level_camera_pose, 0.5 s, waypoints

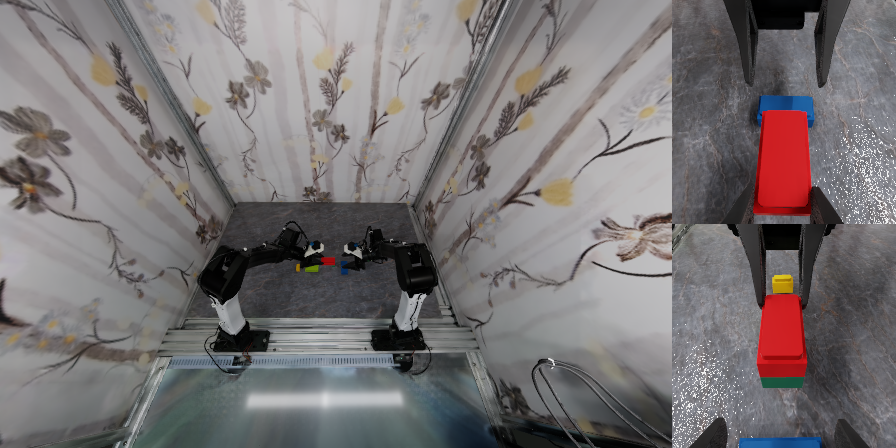R 48 822 444, -91 42 -2, -1 2 100, 58. L -64 814 443, 86 51 1, 2 -1 -100, 30. Camera 900, 1 78 63, 100 -1 0
R512706361409542498499502600058 L484703361586551501502499400030

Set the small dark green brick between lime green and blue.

R507710362409542498499501600057 L484703361586551501502499400000
